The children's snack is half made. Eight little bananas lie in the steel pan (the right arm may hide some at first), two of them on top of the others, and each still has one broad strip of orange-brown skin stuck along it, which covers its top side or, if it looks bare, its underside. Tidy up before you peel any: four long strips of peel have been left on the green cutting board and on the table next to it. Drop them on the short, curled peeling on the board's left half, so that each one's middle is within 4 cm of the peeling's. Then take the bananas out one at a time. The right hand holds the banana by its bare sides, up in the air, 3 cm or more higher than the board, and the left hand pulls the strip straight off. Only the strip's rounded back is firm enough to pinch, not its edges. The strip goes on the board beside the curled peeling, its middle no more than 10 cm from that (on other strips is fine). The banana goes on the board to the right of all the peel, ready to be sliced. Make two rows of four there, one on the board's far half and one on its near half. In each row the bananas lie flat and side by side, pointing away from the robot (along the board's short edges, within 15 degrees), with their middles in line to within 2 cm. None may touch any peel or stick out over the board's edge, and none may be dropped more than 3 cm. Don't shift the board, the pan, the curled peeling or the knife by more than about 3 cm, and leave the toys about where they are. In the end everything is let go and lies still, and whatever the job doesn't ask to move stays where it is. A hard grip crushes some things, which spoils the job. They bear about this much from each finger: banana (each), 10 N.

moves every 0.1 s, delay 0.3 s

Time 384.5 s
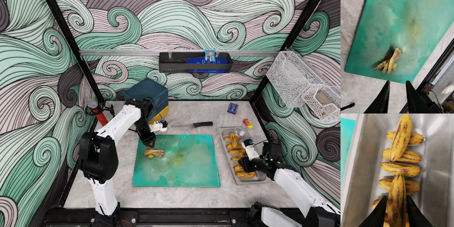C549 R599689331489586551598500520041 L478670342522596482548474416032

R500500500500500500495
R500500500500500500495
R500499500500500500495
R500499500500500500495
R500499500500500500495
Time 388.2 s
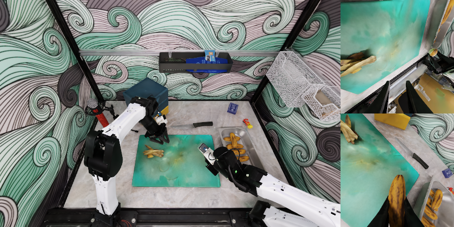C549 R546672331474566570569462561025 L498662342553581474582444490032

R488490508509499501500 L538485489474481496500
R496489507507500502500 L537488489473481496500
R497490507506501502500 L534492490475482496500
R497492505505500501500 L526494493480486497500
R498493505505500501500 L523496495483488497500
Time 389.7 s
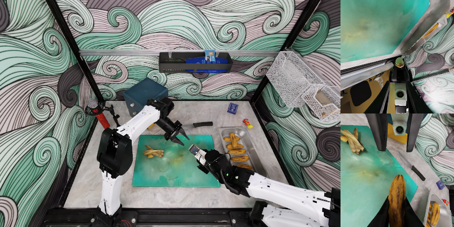C549 R538670334470555578565452559025 L523657340572560466567451555032

L505499493496500498500
L504500493496500498500
L504500492497501499500
L503500493
L502498495
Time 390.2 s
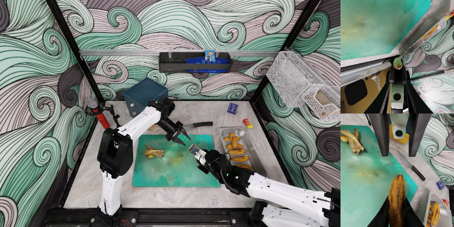C549 R538670334470555578565452559025 L524657340574558466565453559032

L500499498
L499499499
hold
hold
L499498501
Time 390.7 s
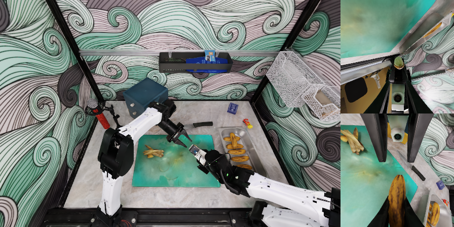C549 R538670334470555578565452559025 L525658338574557463566454560032

L500498501
L500498501
L500498501
L500498501
L500498500
L506501497500499500500
L512505494
L519509490500499501500
L521509488
L520507491502498501500
L515504496503497501500
L511503500503497501500
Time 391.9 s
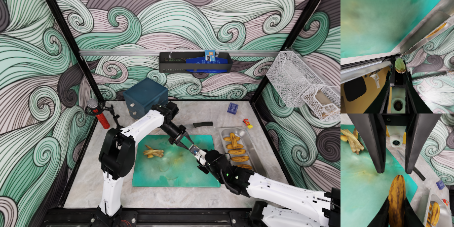C549 R538670334470556578565452559025 L529661335573557462566456561032

L509503501503498501500
L507504501503498501500
L505504500503499501500
L503503500
L501501502503499501500
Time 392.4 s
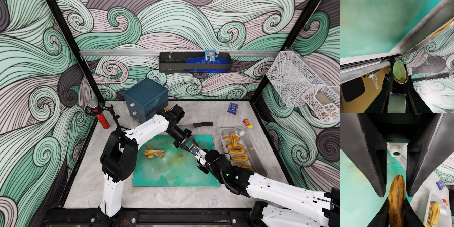C549 R538670334470556578565452559025 L534663332573557462566457562032

hold
hold
hold
L500501500502500501495
L500499500502500500495
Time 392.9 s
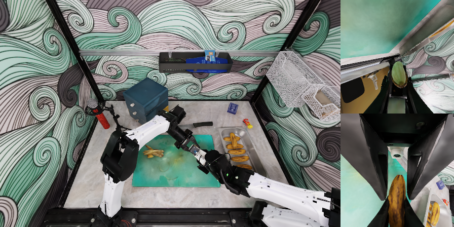C549 R538670334470556578565452559025 L535663332573557463565457562032

L500499499501500500495
L500499500500500500495
L500500500500500500495
L500500500500500500495
L500500500500500500495
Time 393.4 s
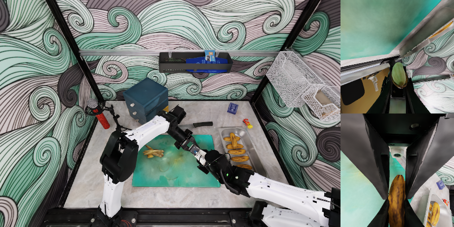C549 R538670334470556577565452559025 L535664332573558464565456561026

L500500500500500500495
L500500500500500500495
L500500500500500500495
hold
hold
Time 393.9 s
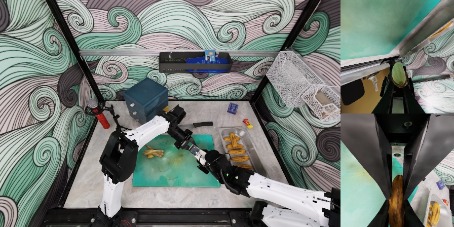C549 R538670334470556577565452559025 L535664332573558464565456561017

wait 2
L500499499500500500495
L500498498500500500495
L500496497500500500495
L500493496500500500509
L500493495
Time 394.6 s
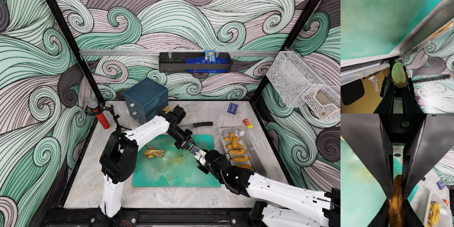C549 R538670334470556577565452559025 L535664332573558464565456561014

L499492495
L499493495
L500494496
L500497497
L500499497
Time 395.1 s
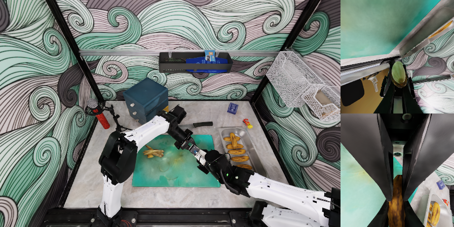C549 R538670334470556577565452559025 L535663332573559465566456561014

L499499498
L499499498
L499499498
hold
hold
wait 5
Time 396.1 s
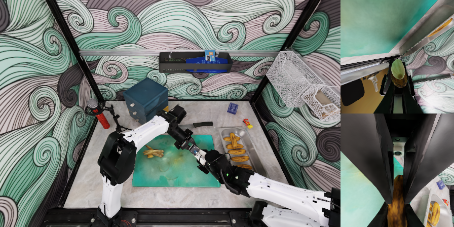C549 R538670334470556577565452559025 L535662331573559465565456561014

hold
R503501498 L497498502
R507503495 L495497504
R513506490 L490494507
R518505487 L487490510
R520506486 L483487515
R521507486 L483486516
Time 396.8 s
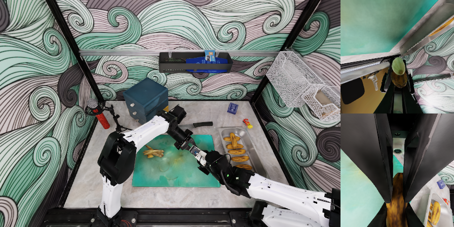C549 R539671333471556577564452560025 L534661330572558463566457562014

R520509489499502500500 L479490513500499500500
R518510492497503500500 L475495510498498501500
R513509501495507502500 L467503505496494503500
R510508510493510504500 L460507501495491505500
R507507513492512505500 L460509498494490506500
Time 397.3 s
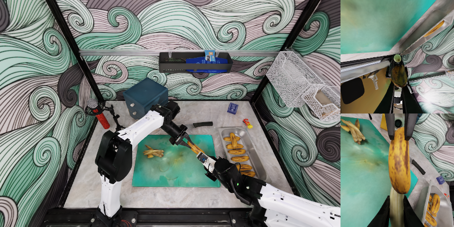C549 R547674327470555578565452559025 L527657335573558465564457563014

R503504516492513506500 L460510498494489506500
R499497520493513508500 L459513500494488507500
R498495523493515509500 L455518499493487509500
R499495517495511507500 L468514502496491508500
R499497515494511507500 L468514501495491508500
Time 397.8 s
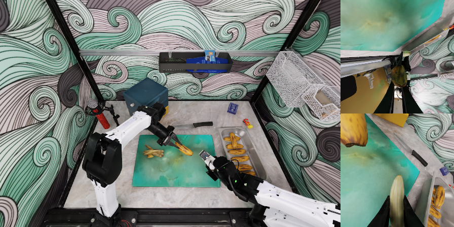C549 R550678329478562576572458555025 L513659334575559469558464573014

R501498516493512507500 L465515499494490509500
R501500520492514507500 L456519497492487510500
R500499516494511506500 L465515499494490509500
R500500515494511506500 L465514498494490509500
R501500515493512506500 L463516496493490509500
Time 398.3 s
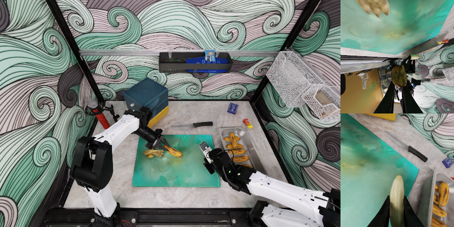C549 R550679336485567573582467547025 L499663334575561475549473583014

R501500520492514506500 L456519494490488510500
R501499515494511505500 L465515496492491509500
R502501515493512506500 L469521495492491509500
R503503516491514506500 L470528493491490510500
R502504519491515506500 L468532493490488510500
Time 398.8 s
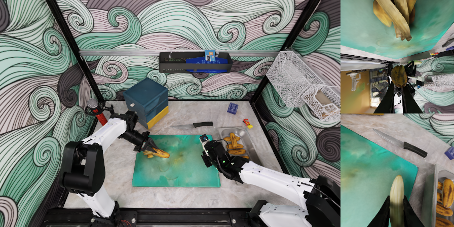C549 R550680343492572569590476536025 L483667334574565484535484592014

R502504521490516507500 L470539499491487511500
R503505520489517507500 L477543502493488510500
R504505516490515506500 L484539502494491509500
R504510514489517506500 L488533504496494507500
R504516512487518507500 L490529505497496506500
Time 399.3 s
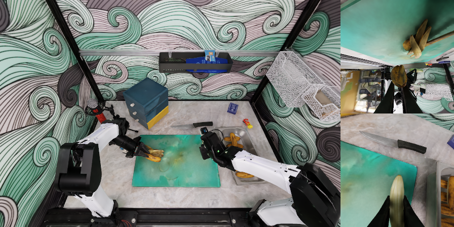C549 R551681350498578562596485522025 L474677330571569486523496597014

R504526510488517506500 L492524504496497505500
R505533507490515505500 L493520501496498504500
R504531501493510503500 L493515501496498504500
R502525501496507503500 L494513499496499504500
R501513503499505503500 L494512498495499504500
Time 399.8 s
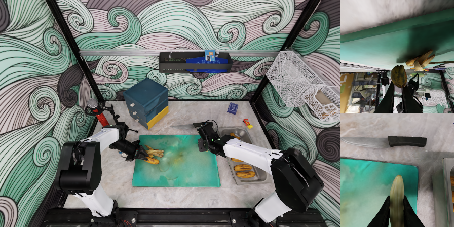C549 R551688355504585552600493505025 L473684332569571489519497598014

R502508503499503502500 L494512498495499503500
R503506502 L495510498496499503500
R504506501 L496506499497499502500
R504506500 L498502499
R504506500
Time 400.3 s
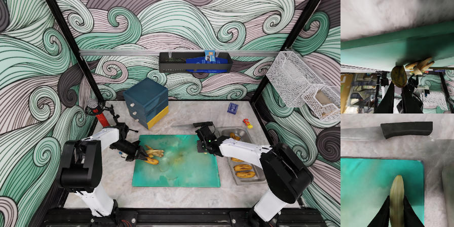C549 R551692355504586550600495501025 L472686332568572488518499598014

R503505500499502500514 L500500499499500500515
R502503500499501500509 L500500499499500500515
L500500499499500500509
hold
hold
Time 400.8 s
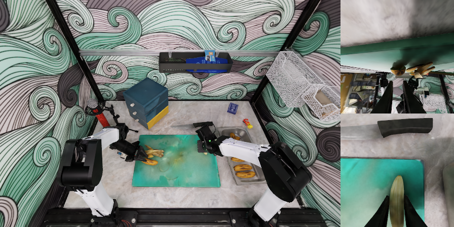C549 R552693356504587549600495499033 L471687331567573488517501598024

hold
hold
R500492499 L499489500
R500484499 L499479501
R500470500500501500500 L495466502
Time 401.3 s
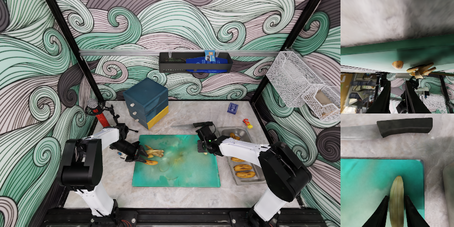C549 R552694356504587549600495499035 L471687331567573487517501598028

R498455502 L491455503
R507446503503502502500 L490457500503501500500
R517444501504502502500 L491462497503502500500
R518461498 L495476493
R527474497500501500508 L498486494
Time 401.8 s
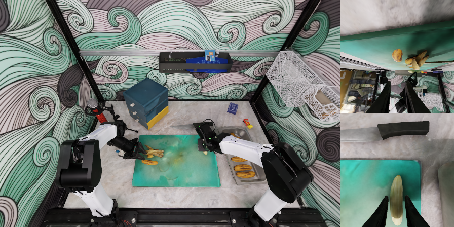C549 R552688356505588548600495498035 L469680333567573487516503599028

R532482498500500500508 L499491496
R539482499500499500505 L500491499503502500500
R543484498501499500500 L500492501504501500500
R541489497501497500500 L500492502504501500500
R540495496501496500500 L500493502504501500500
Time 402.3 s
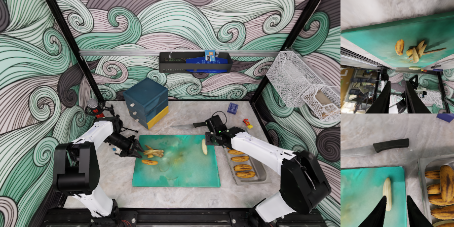C549 R564677358506587550600498491042 L468674331567573485516505599028

R526496497501496500500 L500494502503501500500
R523493500503495500500 L500497501
R522490503504495500500
R524490503504495501500
R524490503504497500500
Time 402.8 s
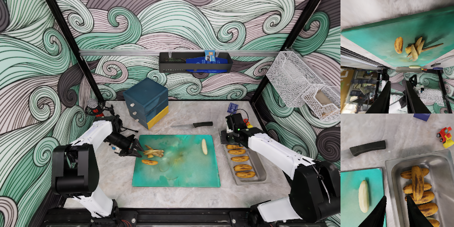C549 R580677357508588548599498488042 L467672331567573487517502598028

R517490503504496500500
R511491502504495500500
R508491502504495500500
R508490501504496500500
R507490501504497500500
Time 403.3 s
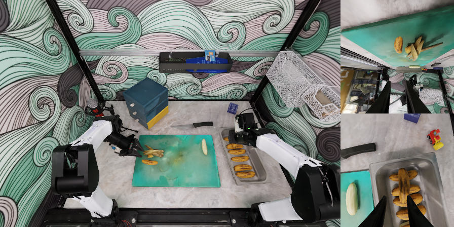C549 R590676358507587548599499488042 L467672331567573487518502598028

R506490501504497500500
R506491501504497500500
R506491501504497500500
R503491501504497500500
R500490501504497500500
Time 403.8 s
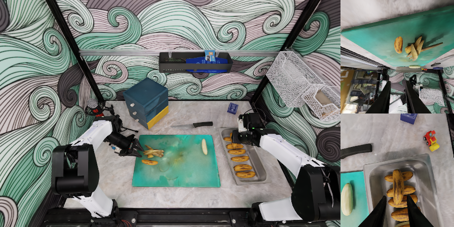C549 R594676358507587548599499488042 L467672331567573487518502598028

R498490501504497500500
R498490501504497500500
R498490501504498500500
R498490501504498499500
R498491501503498499500
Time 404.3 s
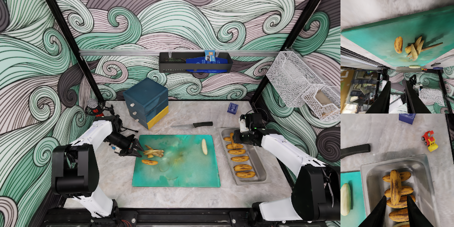C549 R596676358506587548599500488042 L467672331567573487518502598028

R499495501
hold
hold
hold
R499510505
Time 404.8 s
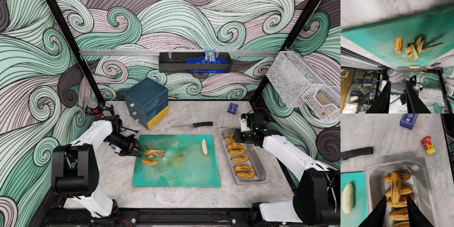C549 R595674359506586551600499490042 L467672331567573487518502598028

R499520510
R499533512
R500544511498500501500
R500539508
R500529507
